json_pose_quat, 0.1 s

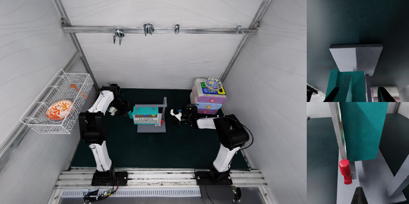R 343 -52 106, 14 94 -30, 99 -15 -1, 0. L 376 229 144, 3 -42 -91, 100 -1 4, 46. Camera -125 64 865, 64 -2 -76, -1 -100 1
{"right": {"position": [0.343, -0.052, 0.106], "rotation": [0.389, -0.613, -0.524, -0.445], "gripper": 0.000}, "left": {"position": [0.376, 0.229, 0.144], "rotation": [0.164, 0.696, 0.685, -0.139], "gripper": 0.046}}

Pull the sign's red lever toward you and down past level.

{"right": {"position": [0.343, -0.053, 0.106]}, "left": {"position": [0.369, 0.226, 0.146], "rotation": [0.149, 0.689, 0.691, -0.158]}}
